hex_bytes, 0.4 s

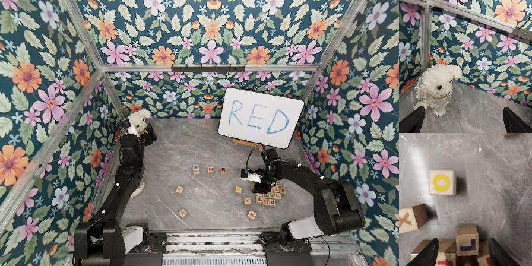R 274 856 364, -32 95 6, 20 1 98, 58. L -271 607 526, -15 13 98, 94 -28 18, 93. Camera 907, 0 77 64, 100 0 0

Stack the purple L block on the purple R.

7D38018808008008005E6800800800800800800000
